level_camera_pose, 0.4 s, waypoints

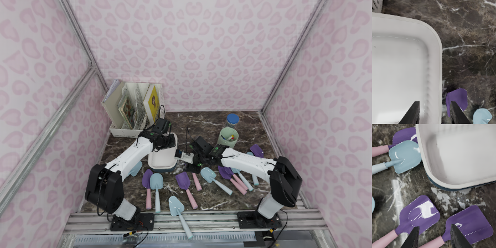R 5 771 351, -58 81 9, 19 3 98, 33. L -79 741 474, 27 85 45, 94 -32 5, 36. Camera 894, 1 77 64, 100 -1 0
R501693338442581509519503598033 L480685368527585545594468505036

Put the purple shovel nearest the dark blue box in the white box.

R526697339457589515545507589031 L488687358519594530596476514040
